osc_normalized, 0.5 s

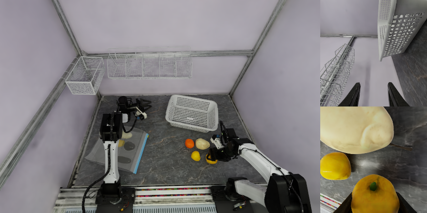R 177 -244 53, 9 32 -94, 6 -95 -32, 61. L 532 135 139, 22 -97 0, -1 0 -100, 43. Camera -116 78 886, 64 -2 -77, -2 -100 0

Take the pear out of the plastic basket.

[0.001, -0.004, -0.011, 0.000, -0.003, -0.001, -0.17, 0.000, 0.000, 0.000, 0.000, 0.000, 0.000, 0.09]
